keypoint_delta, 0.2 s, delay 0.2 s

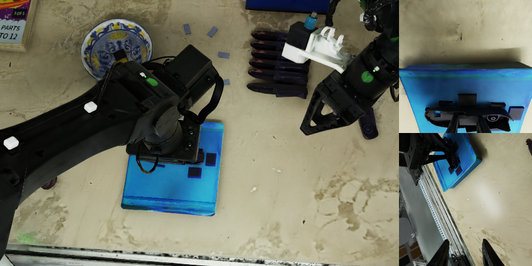R 134 722 250, -56 76 -33, 51 63 59, 39. L -76 819 233, 7 100 -1, 99 -7 -13, 18. Camera 860, -4 95 31, 100 4 0

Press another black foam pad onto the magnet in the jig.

R500500500502503502498497497 L500499501510499499487501502
